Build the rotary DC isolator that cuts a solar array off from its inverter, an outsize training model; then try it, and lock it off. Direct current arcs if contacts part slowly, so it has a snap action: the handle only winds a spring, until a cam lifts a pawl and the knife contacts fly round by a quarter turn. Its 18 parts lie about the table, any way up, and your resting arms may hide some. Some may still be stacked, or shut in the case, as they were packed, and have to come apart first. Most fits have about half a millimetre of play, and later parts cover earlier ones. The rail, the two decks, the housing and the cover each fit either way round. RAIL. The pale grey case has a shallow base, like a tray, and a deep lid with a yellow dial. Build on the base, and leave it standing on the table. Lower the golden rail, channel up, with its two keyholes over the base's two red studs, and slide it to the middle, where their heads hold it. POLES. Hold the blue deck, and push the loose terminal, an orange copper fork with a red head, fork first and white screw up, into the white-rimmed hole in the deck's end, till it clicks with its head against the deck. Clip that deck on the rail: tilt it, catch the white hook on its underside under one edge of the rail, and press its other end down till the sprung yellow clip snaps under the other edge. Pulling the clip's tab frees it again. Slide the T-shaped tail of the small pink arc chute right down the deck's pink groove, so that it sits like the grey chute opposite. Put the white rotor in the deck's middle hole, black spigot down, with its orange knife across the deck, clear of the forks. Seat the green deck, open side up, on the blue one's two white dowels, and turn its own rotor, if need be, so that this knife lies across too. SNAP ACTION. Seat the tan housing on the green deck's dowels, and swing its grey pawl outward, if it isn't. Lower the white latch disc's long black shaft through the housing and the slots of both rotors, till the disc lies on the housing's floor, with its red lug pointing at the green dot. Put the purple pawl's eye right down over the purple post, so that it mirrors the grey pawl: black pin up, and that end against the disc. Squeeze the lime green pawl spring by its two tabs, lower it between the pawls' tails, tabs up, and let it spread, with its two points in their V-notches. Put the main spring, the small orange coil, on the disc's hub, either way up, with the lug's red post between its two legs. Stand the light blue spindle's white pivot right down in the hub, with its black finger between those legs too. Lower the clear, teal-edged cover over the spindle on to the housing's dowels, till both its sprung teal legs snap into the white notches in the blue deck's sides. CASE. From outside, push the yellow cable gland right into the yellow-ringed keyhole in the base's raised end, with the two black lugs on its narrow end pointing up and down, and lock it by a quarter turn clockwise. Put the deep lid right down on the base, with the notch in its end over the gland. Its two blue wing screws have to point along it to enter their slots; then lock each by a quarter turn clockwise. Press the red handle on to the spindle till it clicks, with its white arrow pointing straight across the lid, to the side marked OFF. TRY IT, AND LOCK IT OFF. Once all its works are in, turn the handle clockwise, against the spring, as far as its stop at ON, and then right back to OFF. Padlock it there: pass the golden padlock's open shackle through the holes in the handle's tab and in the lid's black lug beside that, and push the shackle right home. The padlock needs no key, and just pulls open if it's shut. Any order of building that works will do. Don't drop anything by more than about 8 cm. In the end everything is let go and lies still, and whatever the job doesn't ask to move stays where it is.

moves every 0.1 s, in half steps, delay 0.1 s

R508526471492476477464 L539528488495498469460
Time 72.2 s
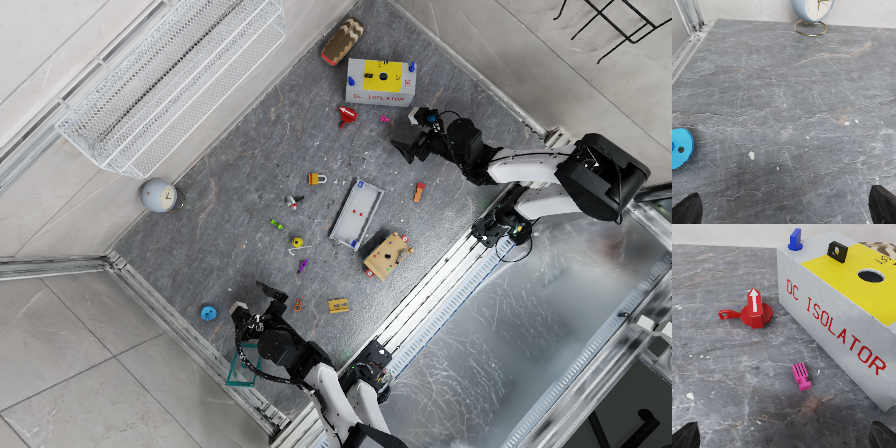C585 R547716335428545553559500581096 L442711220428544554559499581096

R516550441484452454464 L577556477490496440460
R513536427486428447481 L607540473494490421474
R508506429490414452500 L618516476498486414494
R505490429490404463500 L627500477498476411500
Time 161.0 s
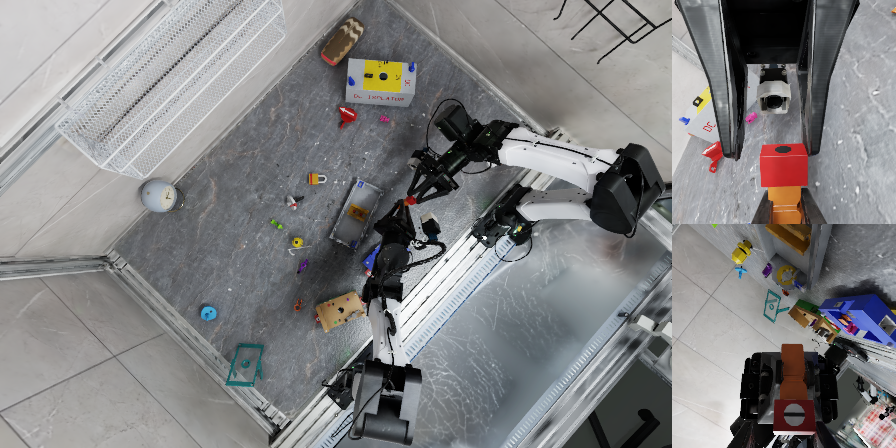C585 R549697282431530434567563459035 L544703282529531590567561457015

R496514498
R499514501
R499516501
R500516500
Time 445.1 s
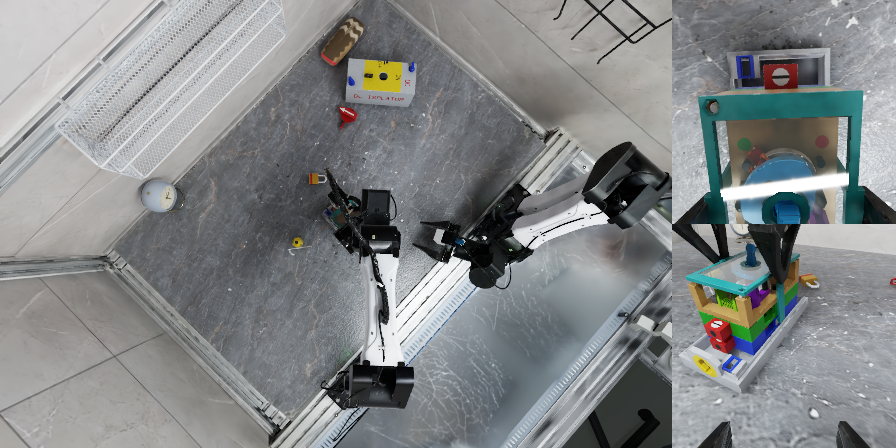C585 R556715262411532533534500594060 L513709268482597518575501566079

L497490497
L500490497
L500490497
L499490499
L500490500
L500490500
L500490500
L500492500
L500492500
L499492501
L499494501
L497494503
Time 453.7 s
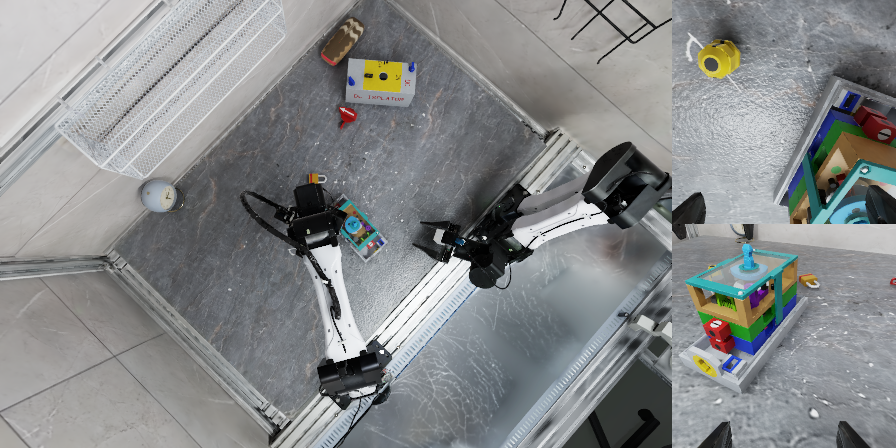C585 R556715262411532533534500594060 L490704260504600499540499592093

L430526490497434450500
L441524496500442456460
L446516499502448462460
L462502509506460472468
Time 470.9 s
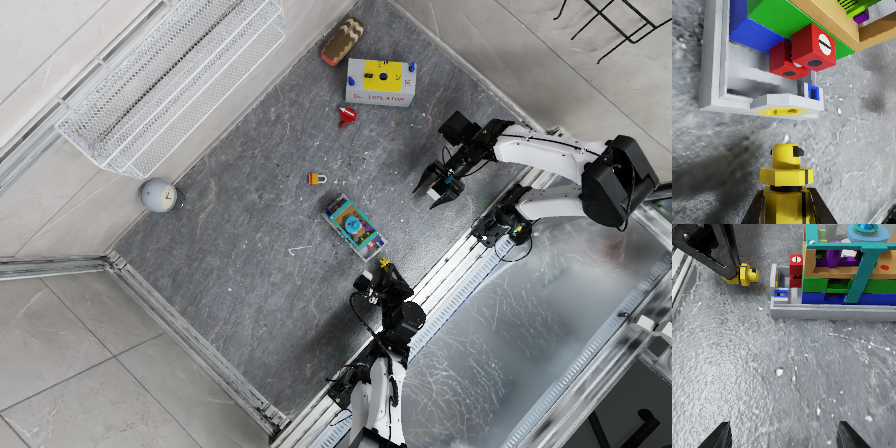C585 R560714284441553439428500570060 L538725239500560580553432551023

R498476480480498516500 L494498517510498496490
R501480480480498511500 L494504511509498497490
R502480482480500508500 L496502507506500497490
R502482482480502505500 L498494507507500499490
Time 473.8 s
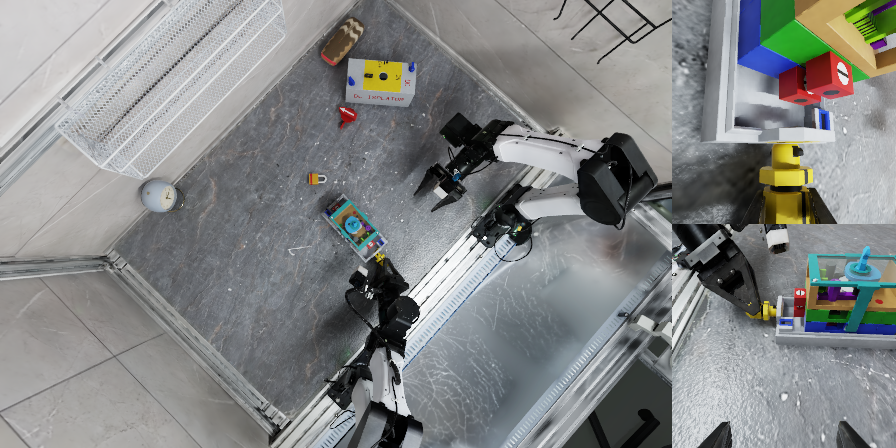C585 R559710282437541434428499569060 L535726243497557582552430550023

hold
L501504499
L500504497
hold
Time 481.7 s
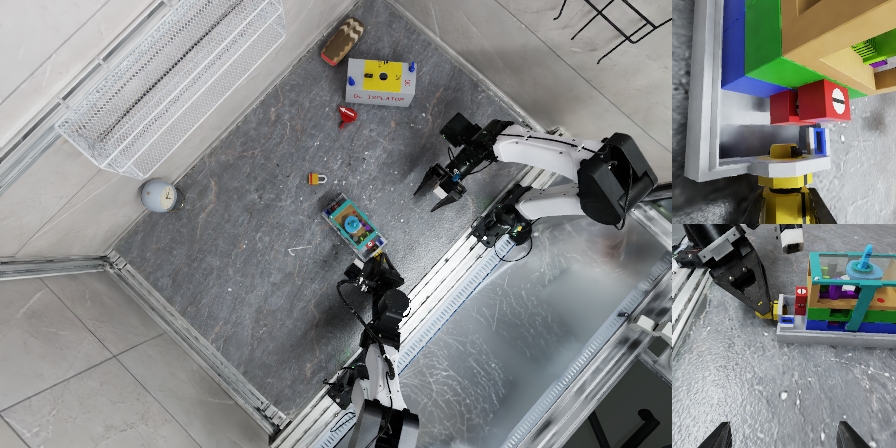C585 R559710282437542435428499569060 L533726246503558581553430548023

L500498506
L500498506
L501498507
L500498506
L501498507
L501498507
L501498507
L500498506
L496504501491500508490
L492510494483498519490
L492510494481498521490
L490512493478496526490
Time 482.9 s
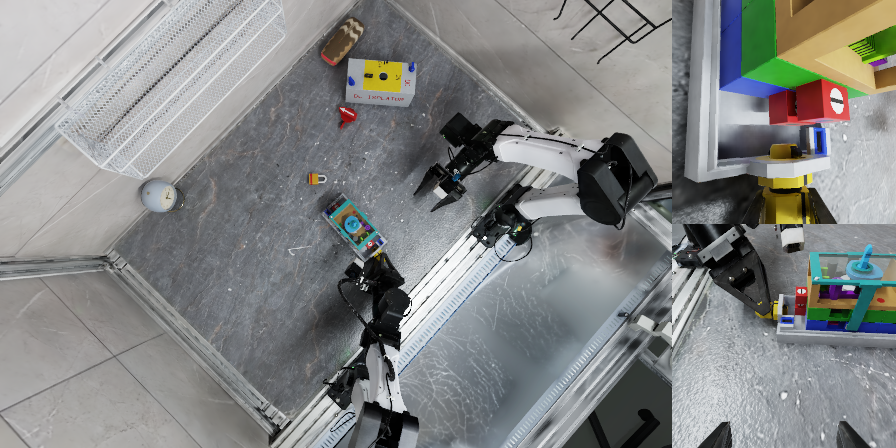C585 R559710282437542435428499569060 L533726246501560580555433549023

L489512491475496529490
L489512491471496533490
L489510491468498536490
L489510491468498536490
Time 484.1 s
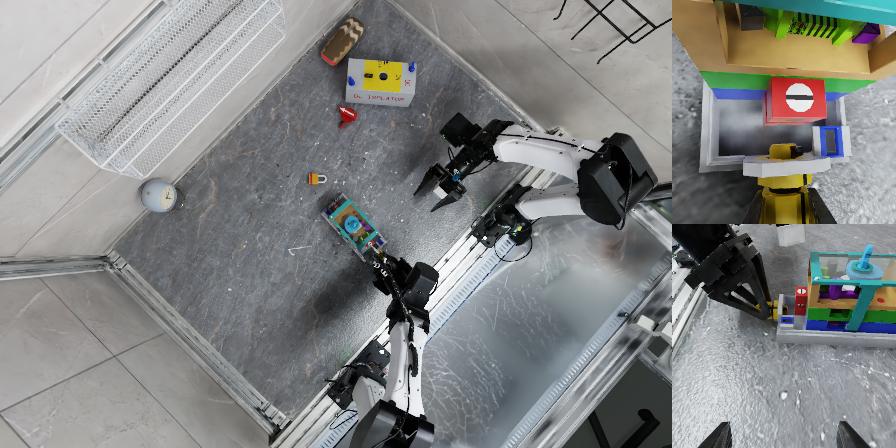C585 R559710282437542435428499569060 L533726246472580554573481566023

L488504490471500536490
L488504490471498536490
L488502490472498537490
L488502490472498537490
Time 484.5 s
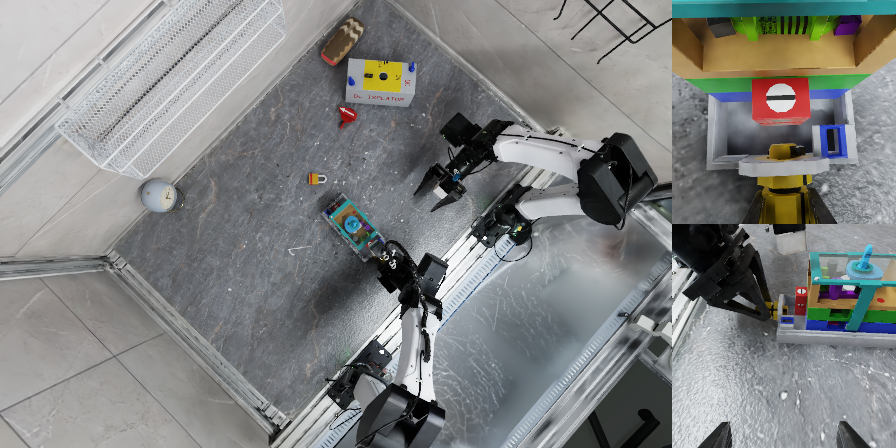C585 R559710282437542435428499569060 L533726246460581543575502566023

L488502490471500536490
L488502490471500536490
L488500490472500535490
L488500490474500536490
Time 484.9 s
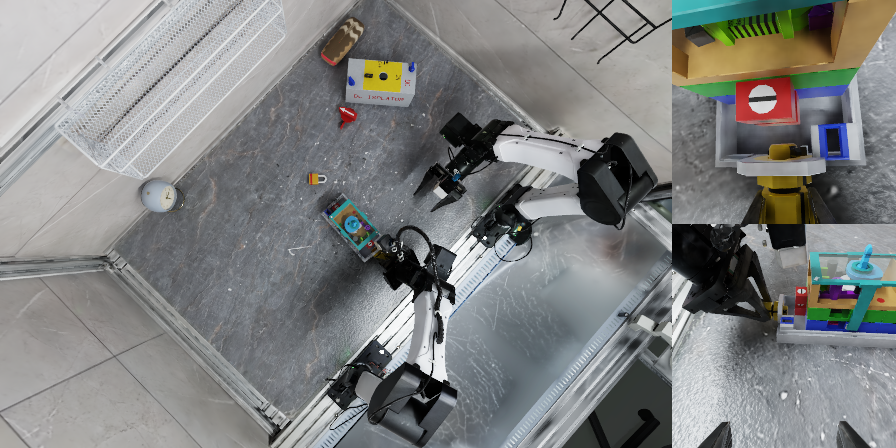C585 R559710282437542435428499569060 L533727246449580532573522564023

L488500490474500536490
L488498490472500537490
L488498490472500537490
L488498490472500537490
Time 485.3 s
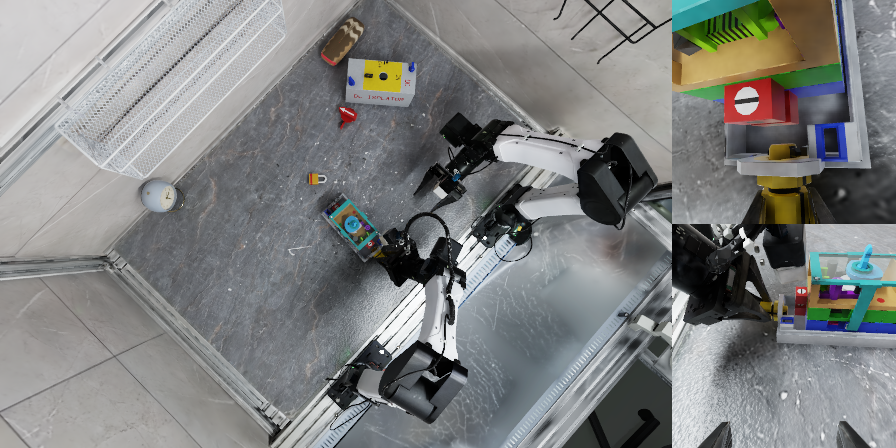C585 R559710282437542435428499569060 L533727246438575522569540560023

L488496490472502537490
L488496490472502537490
L488496490471502539490
L492498494472502537490
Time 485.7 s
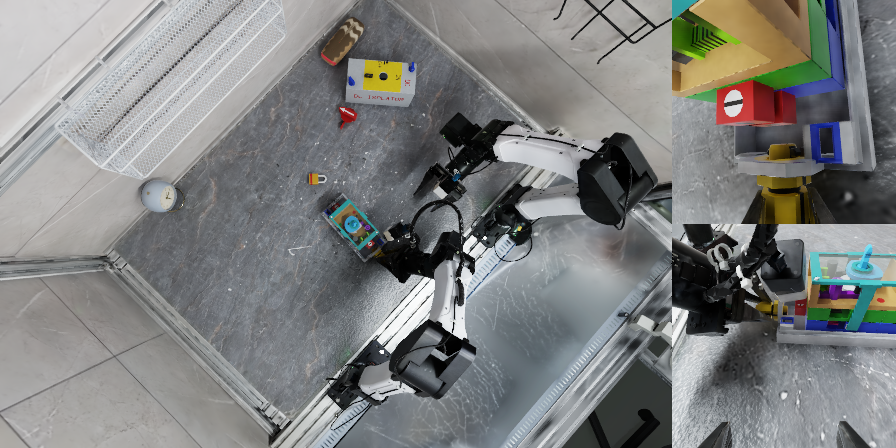C585 R559710282437542435428499569060 L533726246427568512562557554023

L494500497475502535490
L493500496484504526490
L493502496490504518490
L494502497495504513490
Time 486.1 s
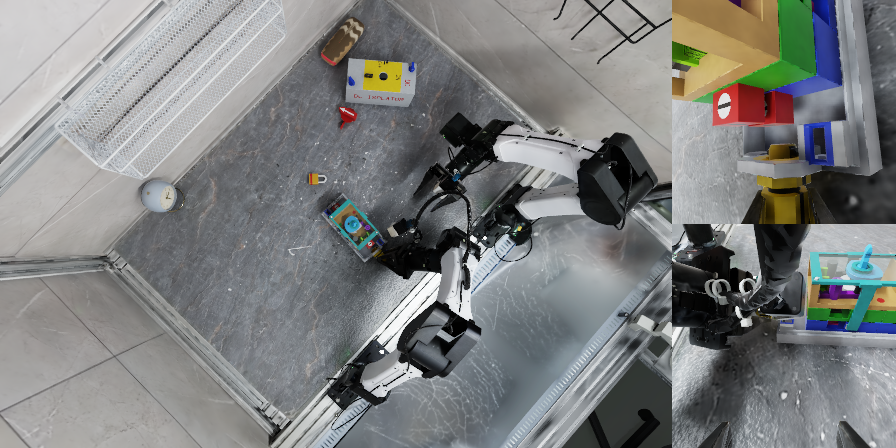C585 R559710282437542435428499569060 L533726246420559505554569547023

L493502498497504511490
L494502500497504511490
L494502500497504511490
L494502500497504511490
L494502500497504511490
L494502500497504511490
L494502500497504511490
L494502500497504511490
L494502500498504510490
L494502500498504510490
R501498518500506489536 L494502500498504510514
R500496535501510475536 L494502500497504511508
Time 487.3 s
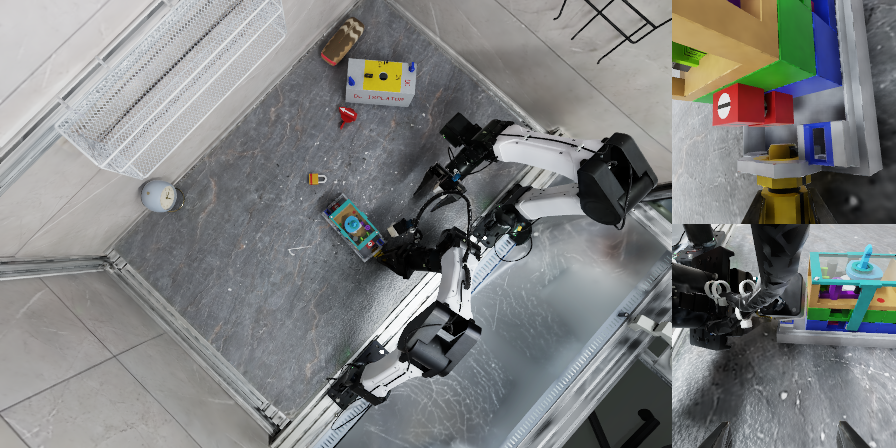C585 R559710282437542435428499569069 L533726246419559505554570547023

R492484573505518465519 L500498494495502510507
R486476599507524458500 L511496471487498504500
R483472616510528452500 L526492467490496498500
R484472620510530449500 L536486468493494496500
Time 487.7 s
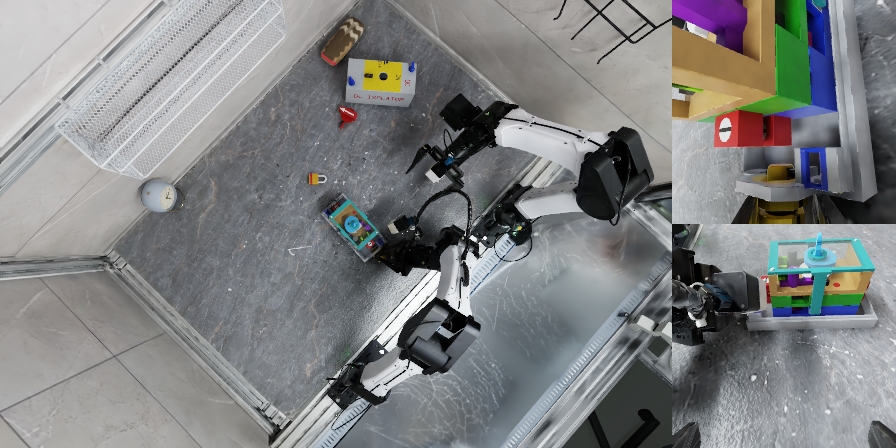C585 R555706295437552443434503575096 L531726249417555509552570548031

R485476621508534448500 L543484473500498494500
R487478626508536448500 L547486474507502493500
R487486628508540448500 L538478459520512495500
R485490633510542449500 L527464447534520495500
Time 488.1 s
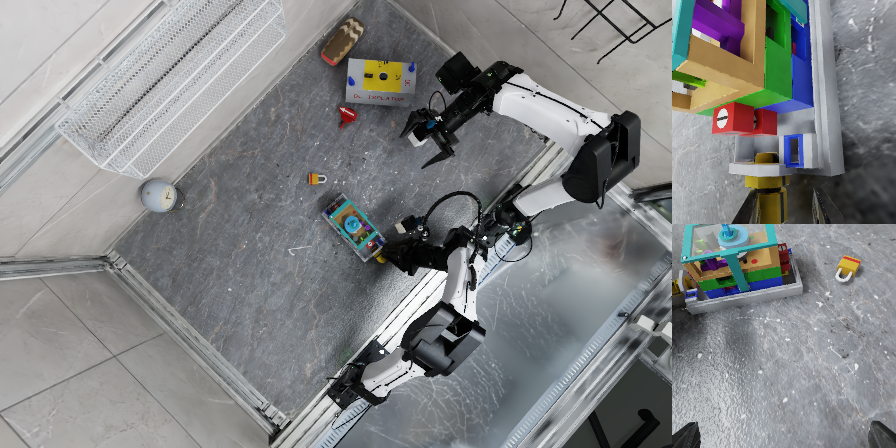C585 R549699316441568457447508585096 L537725250419556515555565552031

R488498635511546451500 L519442430548530493500
R486504640513550452500 L525426430564536486500
R486512640514552457500 L519424430573538481500
R485520638515554458500 L513430432577540477500
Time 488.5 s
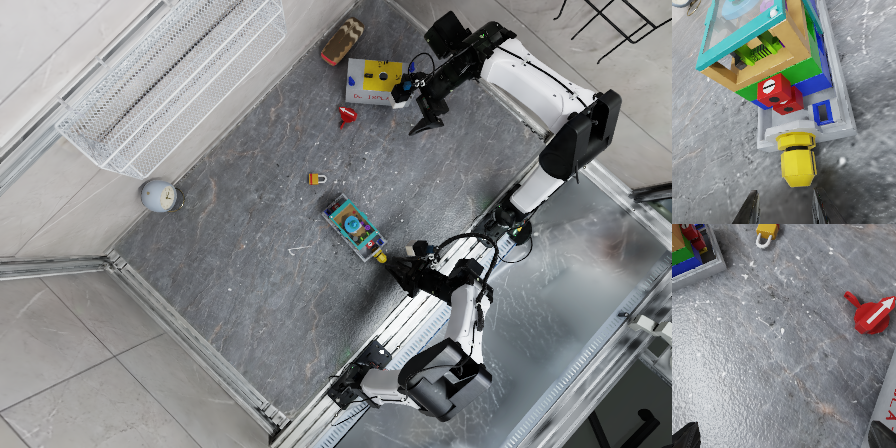C585 R543697337449582473467510594096 L539717241424549543565551556031

R487524628515552464500 L499442429574538474500
R485526621515548466500 L492448428571538474500
R487522603515542472500 L492458436562536475500
R488518592513536476500 L494468445550532477500
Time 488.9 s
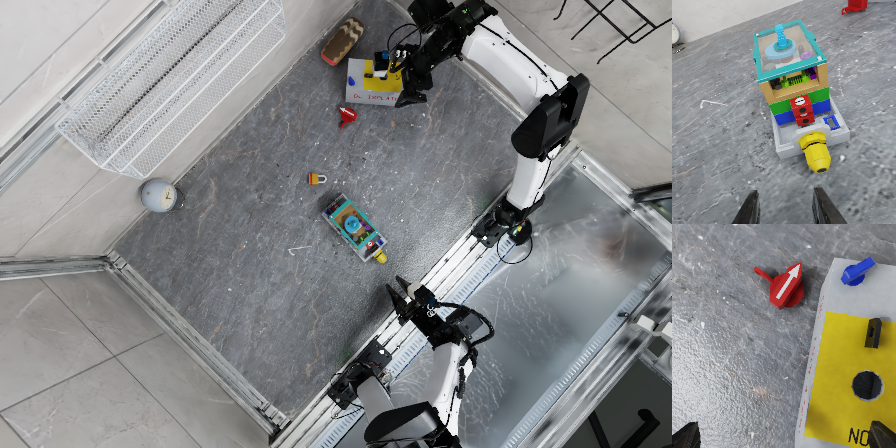C585 R538700357458590490491506599096 L537708229442532575581521554031

R491512569512530483500 L497480459534524481529
R493506556510522488500 L499490467523520486529
R499502534507516490500 L499500479510512493516
R501500521506510494500 L499508484500508497500
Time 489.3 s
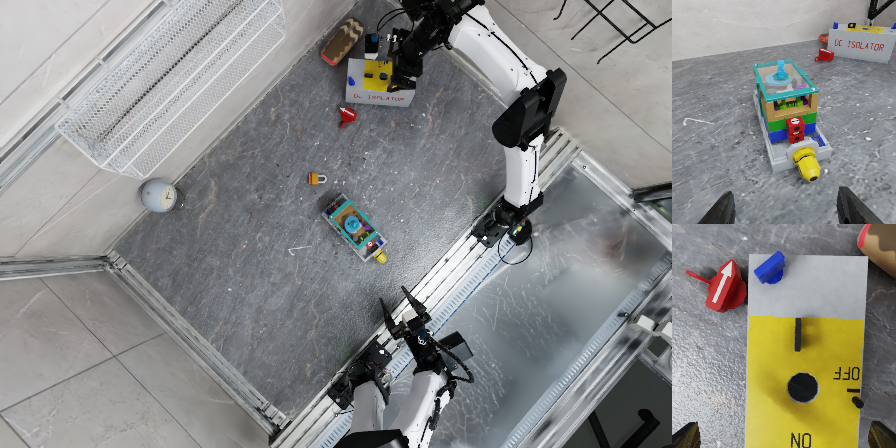C585 R536702368464593499504502600096 L536703224454518587589502546060

R504500510504506496500 L500512489494506500500
R501500510504504496500 L499514487490506501500
R500500508506504497500 L499516487490506501500
R498500510506504497500 L498518486489506503500
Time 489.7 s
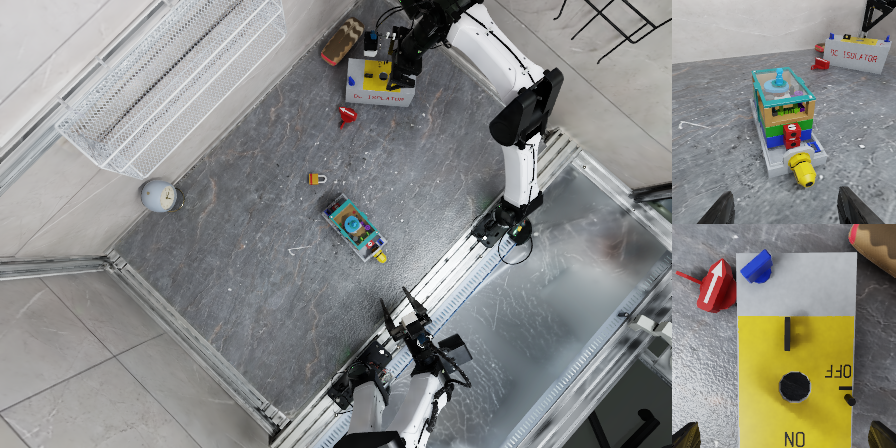C585 R537703368465594500506502600096 L536702223455516588589499546060

R498498510 L496516487489504503500
R496498507 L495514491489502503500
R494498506 L497512494490502501500
R494498506 L499510496493502498500
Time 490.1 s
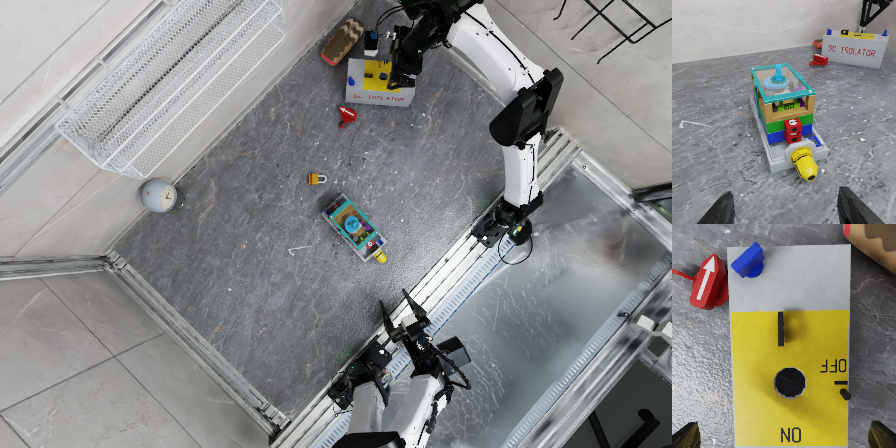C585 R537703369467594502508501600096 L536703222456517588590501544060

R496498504 L500508497
L500504500
hold
hold
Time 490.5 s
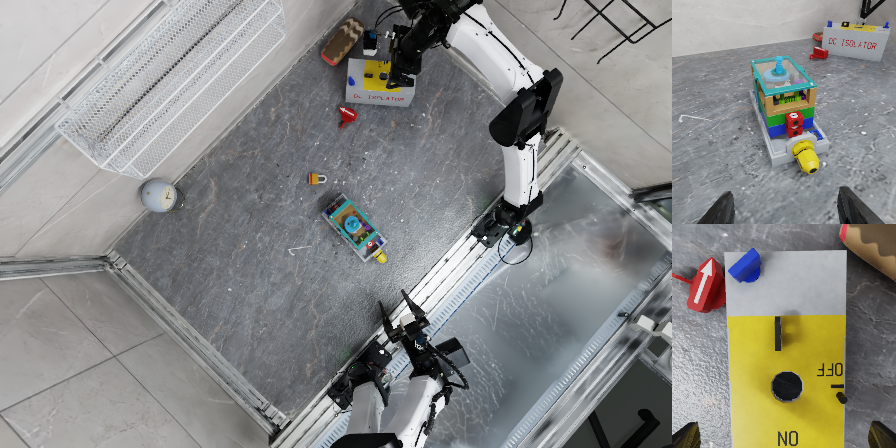C585 R537703370466594503508500600096 L536704222457520588590502544060

hold
hold
hold
hold
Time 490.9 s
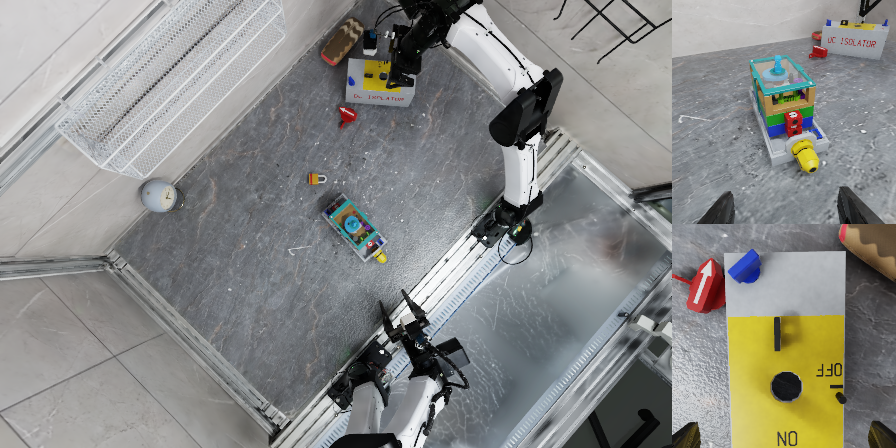C585 R536702370466594503508500600096 L536704222457520588590502543060

hold
hold
R497508500
R494512503
R493520504501498501500
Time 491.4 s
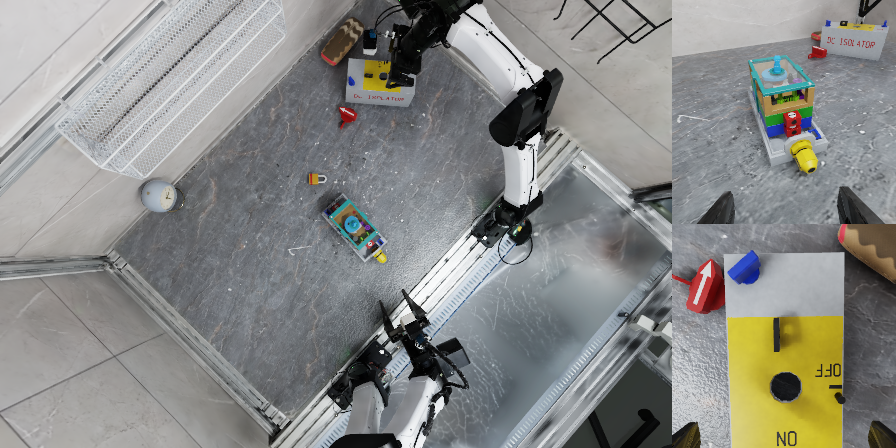C585 R536702370466594503508499600096 L536704222458520588590502543060

R494522503
R496522501
R497526497
R497526494496500498500
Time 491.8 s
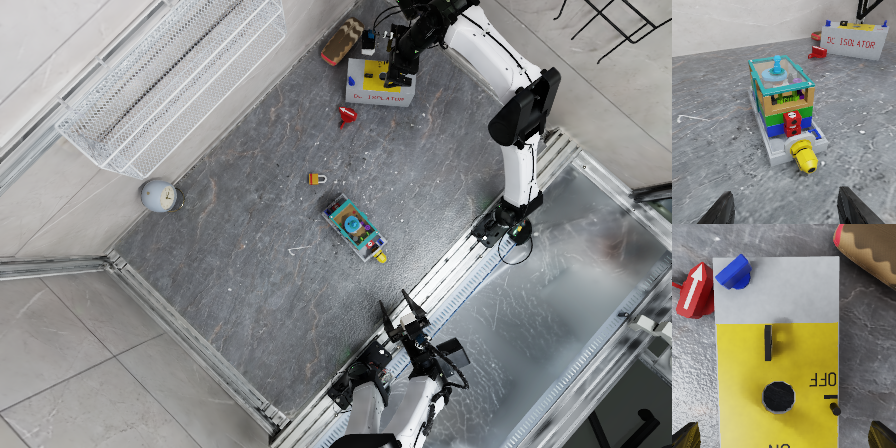C585 R535704371465594505508498600096 L536704222458520588590502543060

R499526493
R500524492
R502522490
R502520490
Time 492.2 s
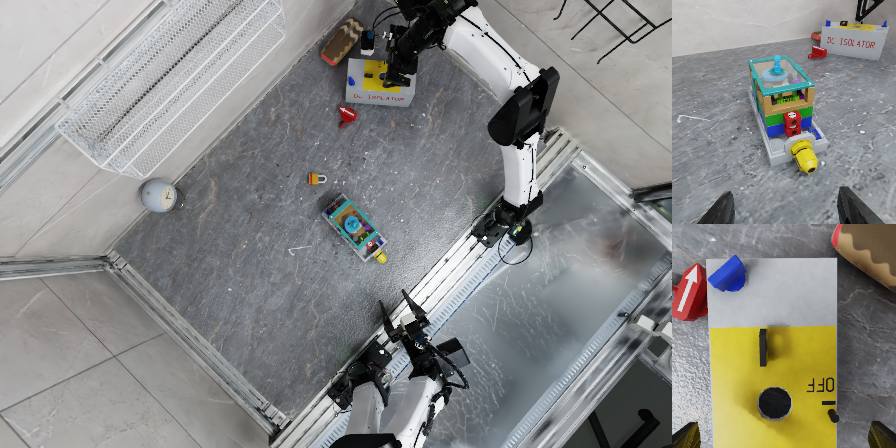C585 R535705372465593505508498600096 L536704222458520588590502543060

R502520490
R502518490
R502518487
R502514490
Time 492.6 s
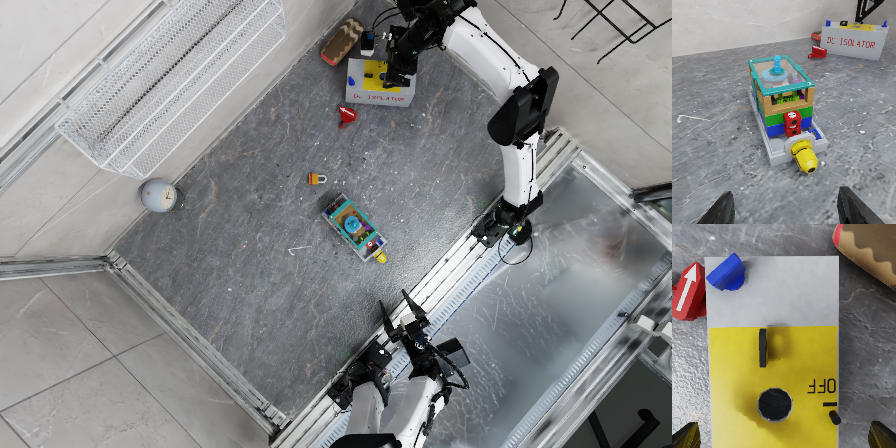C585 R535706372465594505508498600096 L536704222458520588590502543060

R500510492
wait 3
R497506500
R493512501
R489520503
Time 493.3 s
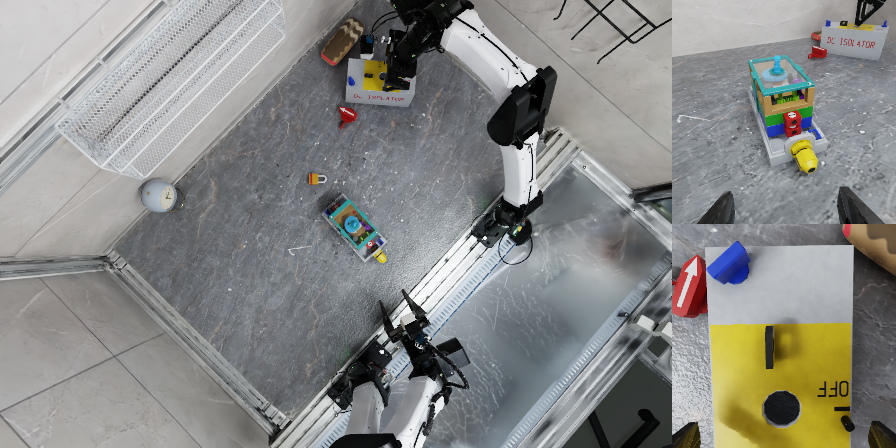C585 R535708371466594503508500600096 L536704222458520588590502543060

R487526501
R487530501
R489528503
R489524505
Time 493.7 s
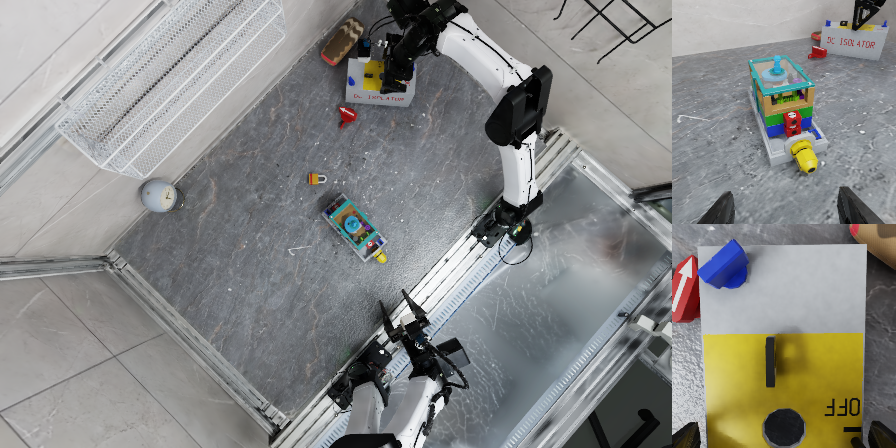C585 R534712370466594502507500600096 L536704222458520588590502543060

R490520504
R491518503
R493518501
R493520501
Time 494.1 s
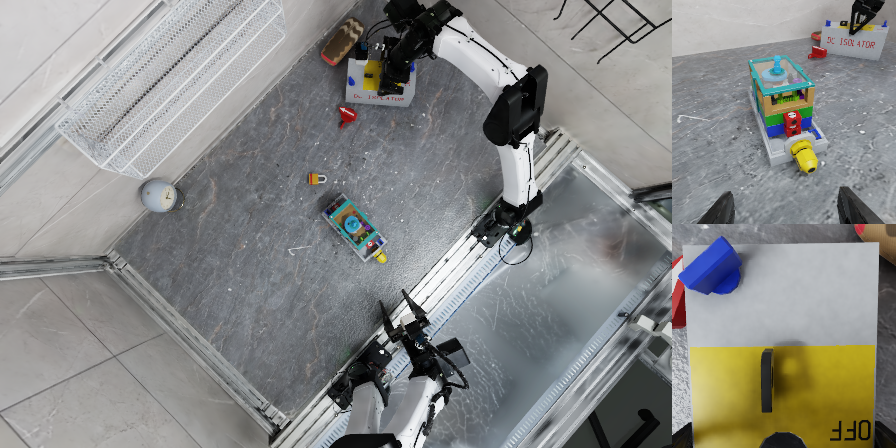C585 R532715370466594503507500600096 L536704222458520588590502543060

R493520501
R494514503
R496508504
R498504504
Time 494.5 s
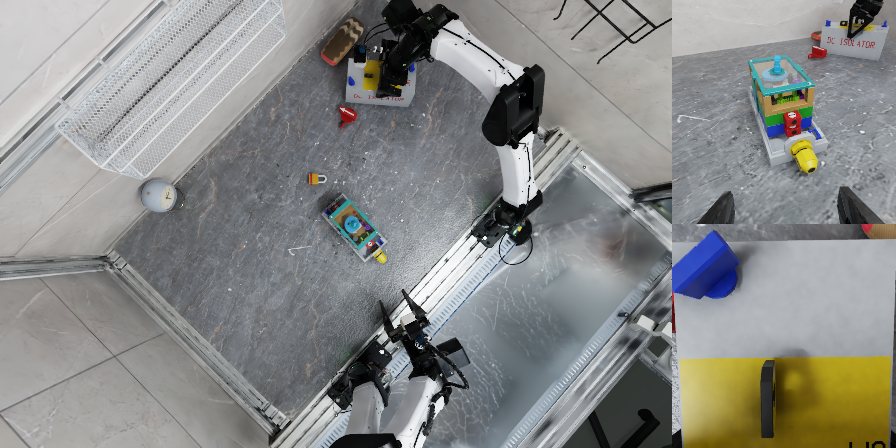C585 R532717370466594503507500600096 L536704222458520588590502543060

hold
hold
hold
R501502501500500500460
R501500501500500500460
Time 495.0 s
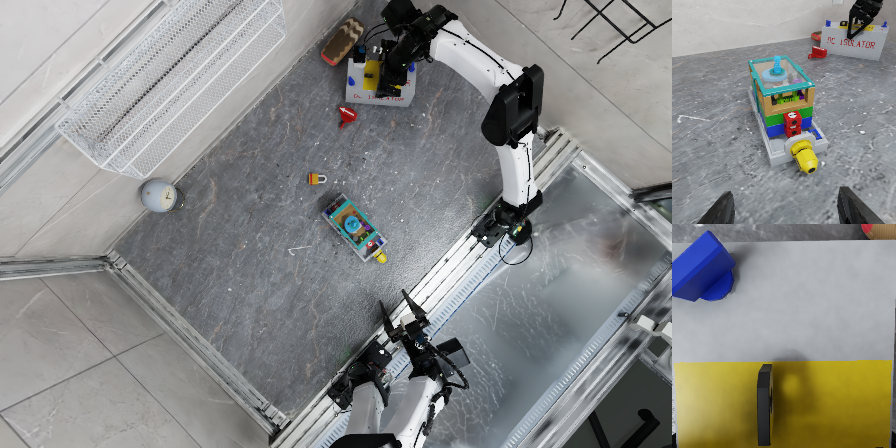C585 R531718371466594503507500600092 L536704222458520588590502543060

R500500500500500500460
R500500500500500500460
R500500500500500500460
hold
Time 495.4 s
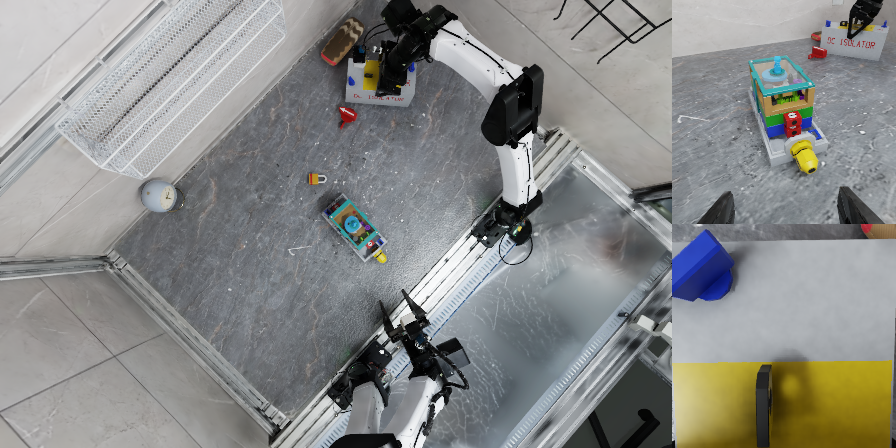C585 R531718371466594503507500600088 L536704222458520588590502543060

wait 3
R510480499
R518460496
R526444489500496500490
R529428481503492503490
R548420460501486501490
R562414441503482503490
R561412428506472506490
R554414424507464510490
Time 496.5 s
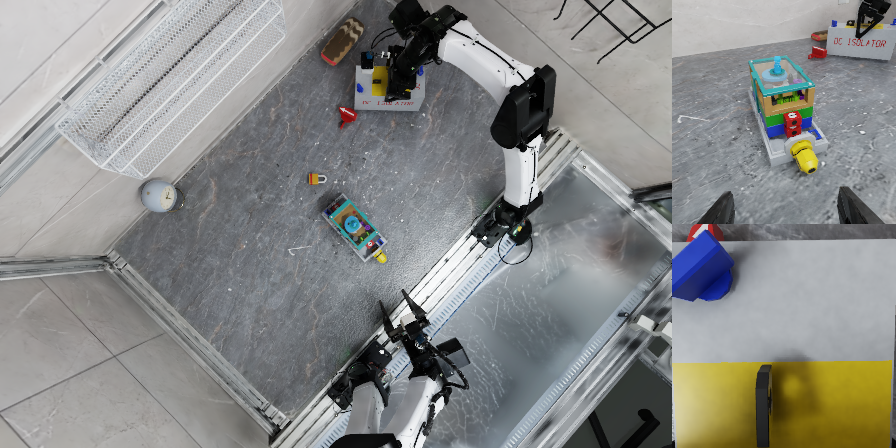C585 R539715364470595498502503600088 L536704222458520588590502543060

R534426410507446510490
R523442393504432510490
R503456373503414509490
R491464354503398509490
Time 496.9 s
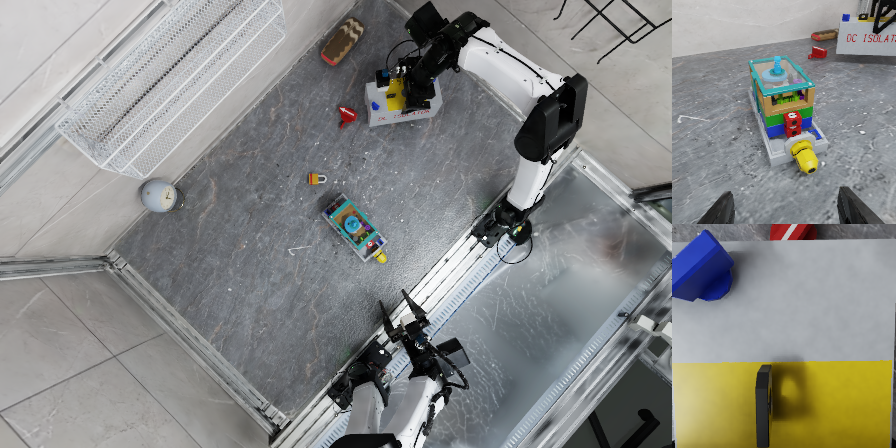C585 R545709352470595491480503598088 L536704222458520588590502543060

R477466345503388511490
R476468347501386510490
R480470362501396510490
R485470377501406510490
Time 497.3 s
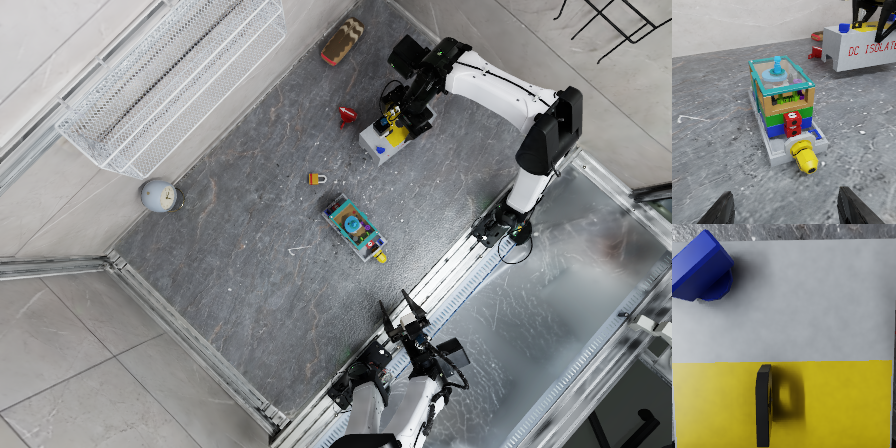C585 R540709330478595477433502574088 L536704222458520588590502543060

R493476397501422510490
R495480414500436508490
R500490439500454508490
R503496456498468507490
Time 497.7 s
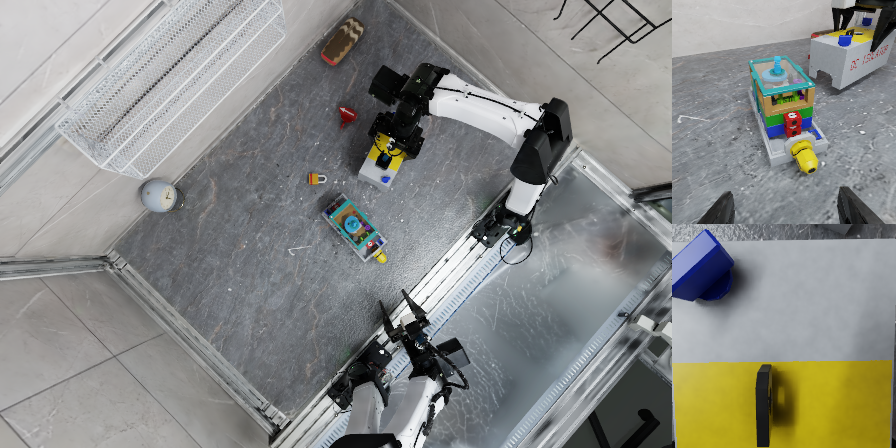C585 R536711315485594470410499543088 L536704222458520588590502543060

R509510472497480506490
R510516482498488504490
R507514487498492504490
R503510489498494504490
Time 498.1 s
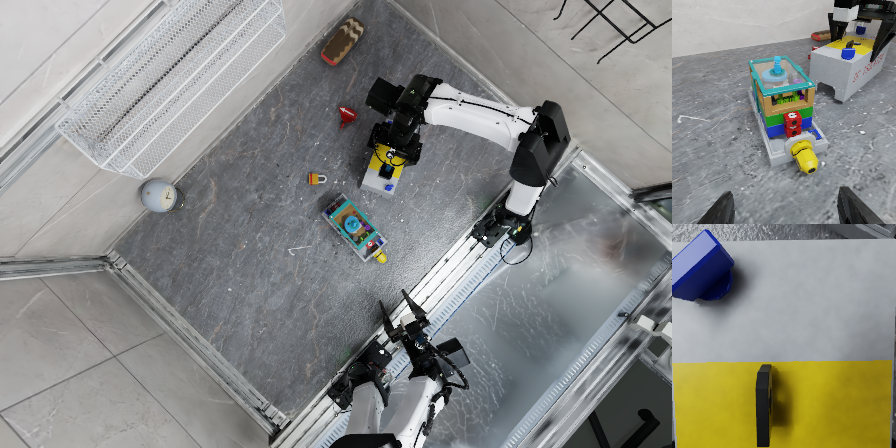C585 R537715312488594469406499534088 L536704222458520588590502543060

R503504489497496503490
R507506487
R509502486
R510502488
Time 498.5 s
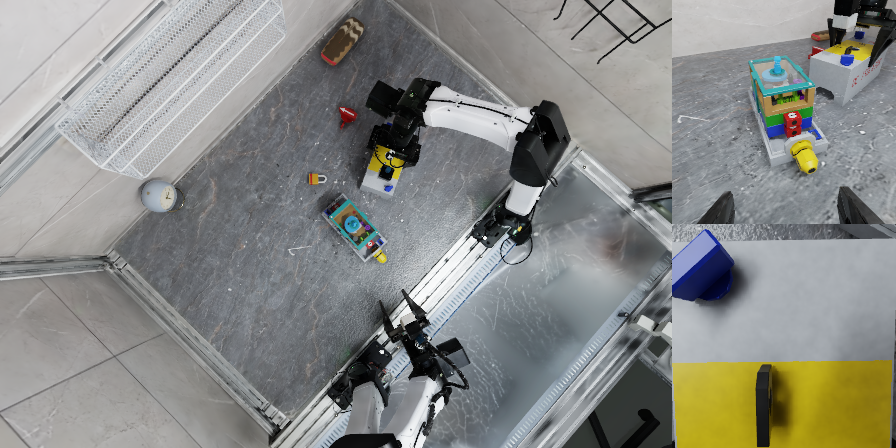C585 R537717312487594469406498534088 L536704222458520588590502543060

R512500489
R512500489
R512500489
R512500489
R512500489
R510500490
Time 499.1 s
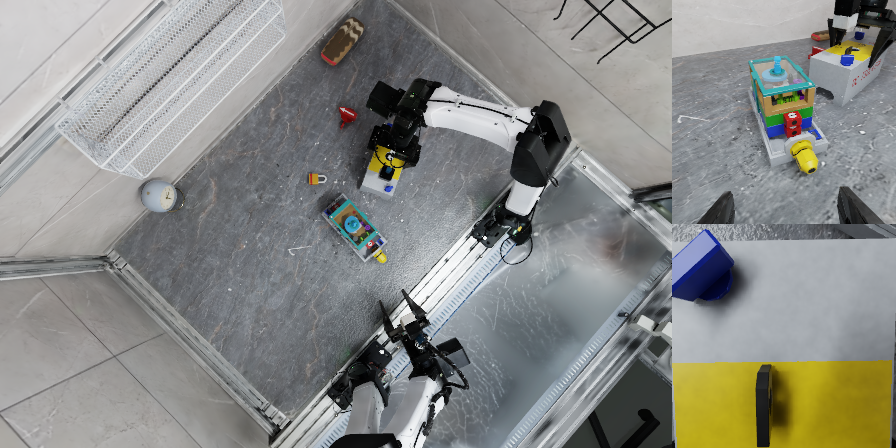C585 R537717312486594469406497534088 L536704222458520588590502543060

R509500492
R509500492
R507500493
R506500494
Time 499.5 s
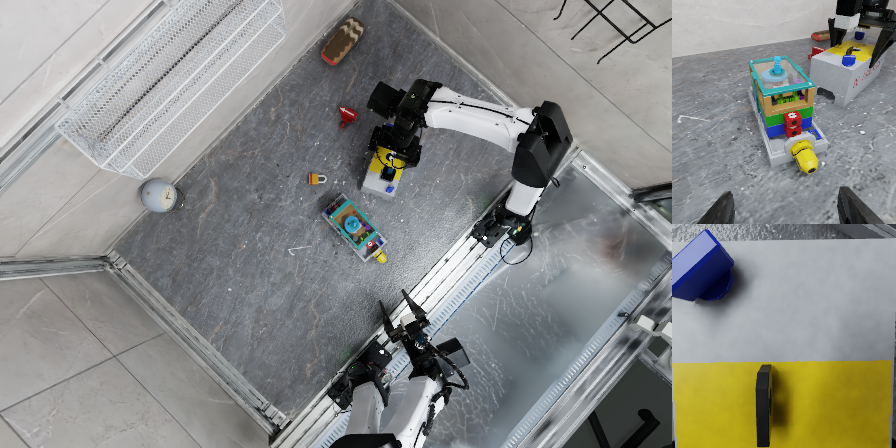C585 R537717311486594468405497532088 L536704222458520588590502543060

R506500494
R504500496
R504500496
R504500496
R504500496
R504500496
R504500496
R503500497
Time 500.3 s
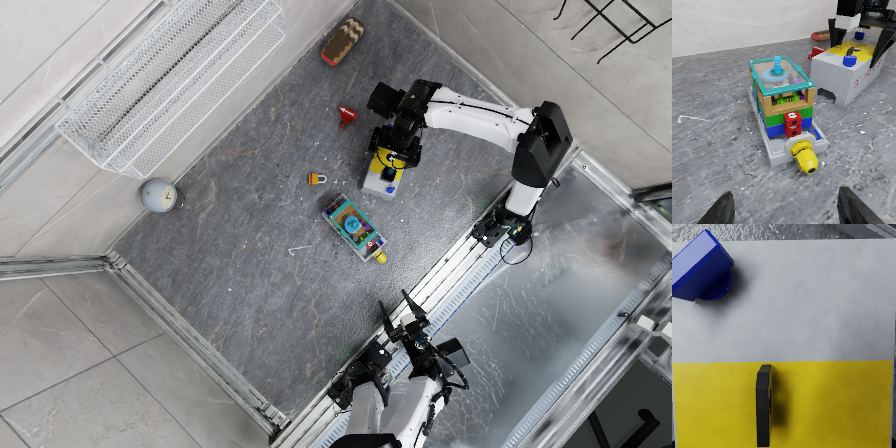C585 R537717311487594468405497532088 L536704222458520588590502543060

hold
hold
R494498506
R494498506
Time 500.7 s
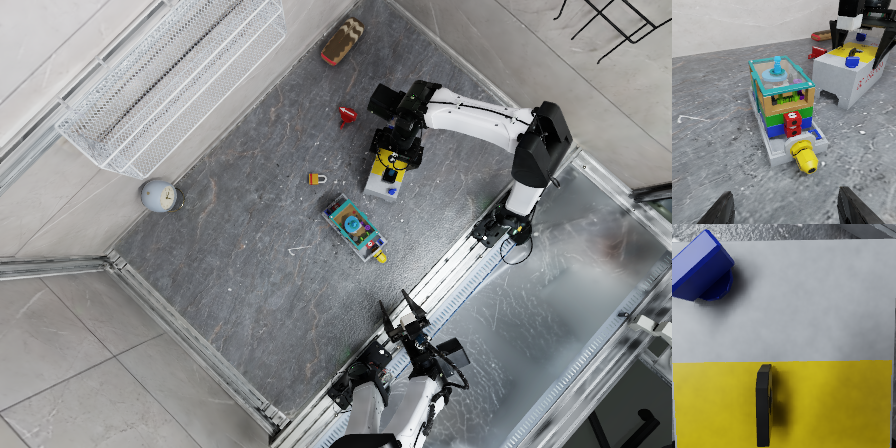C585 R539718310489594467405500532088 L536704222458520588590502543060

R500500500499502499514
R509500495497500497509
R512480492497500494508
R510462496
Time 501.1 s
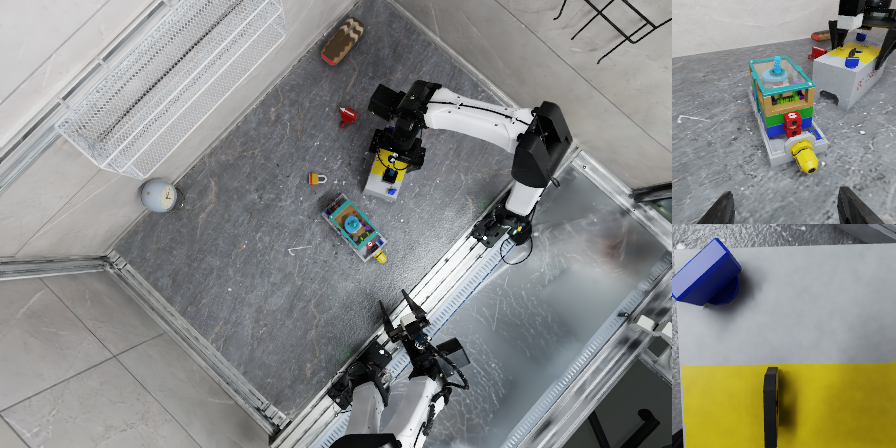C585 R539717309490593465405502532095 L536704222458520588590502543060

R503434503
R491410508507498504500
R485410517511506506500
R488422517513512502500
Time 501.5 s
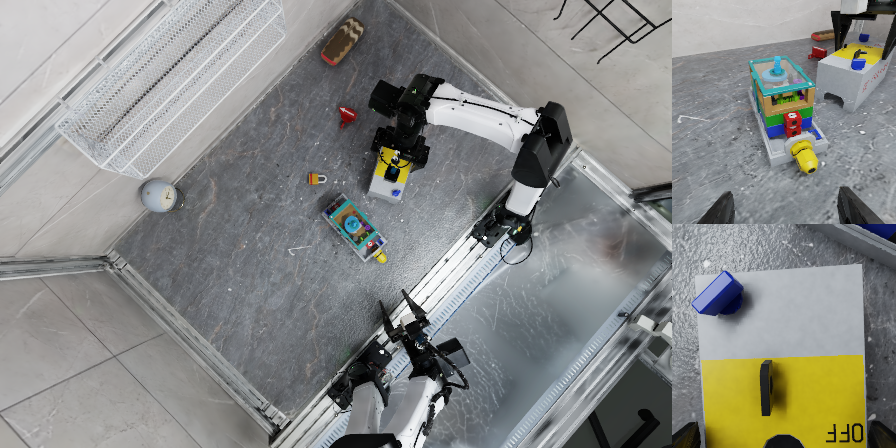C585 R540711308493593463406506533096 L536704222458520588590502543060

R498442513516536491500
R502452514519556479500
R502458517525586468500
R497456523532608461500
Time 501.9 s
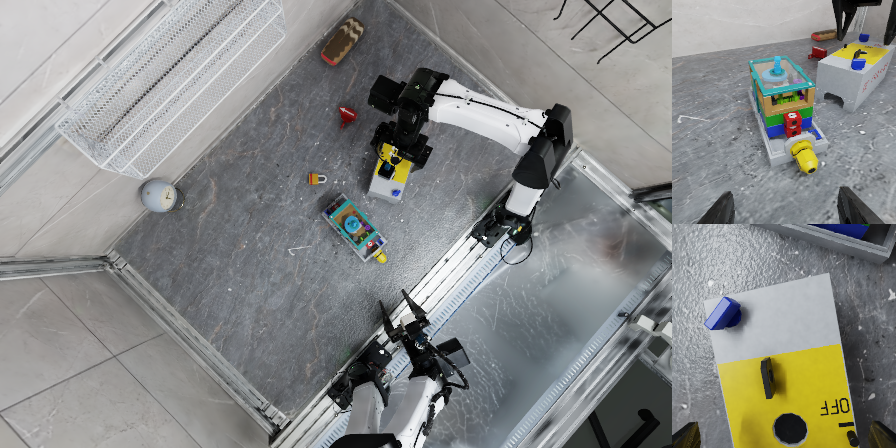C585 R540705308495594465414514550096 L536704222458520588590502543060

R491456528541626461500
R489458532545638463500
R492466532549644470500
R493468534552648476500
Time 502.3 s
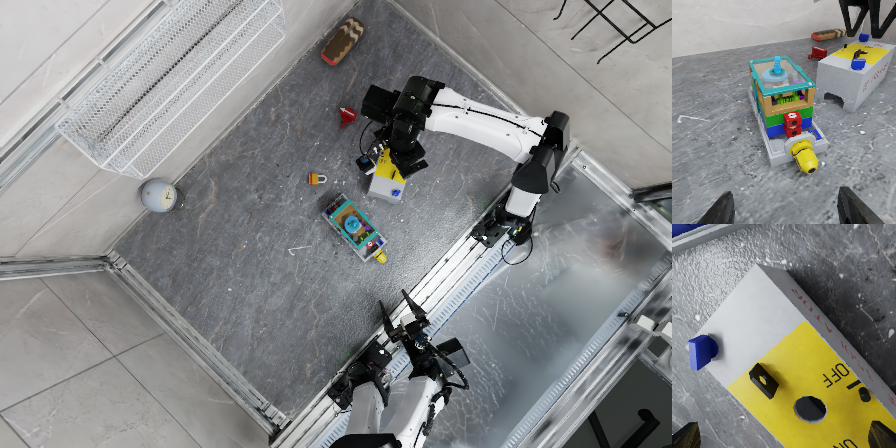C585 R540703307503597478460521589096 L536704222458520588590502543060

R489472535554652484500
R483470538557652493500
R485468536561654503500
R488468536563654512500
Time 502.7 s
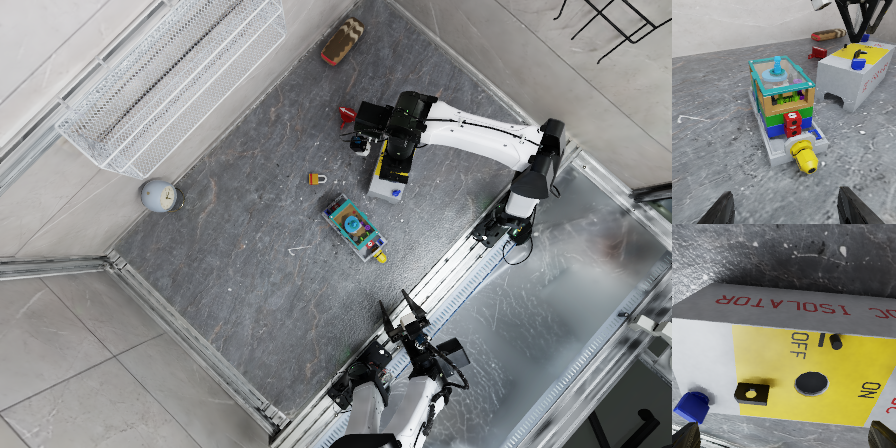C585 R541703307511599494530503595096 L536704222458520588590502543060

R483470535566652520500
R479472536567650527500
R476476536567646533500
R478480535567642539500
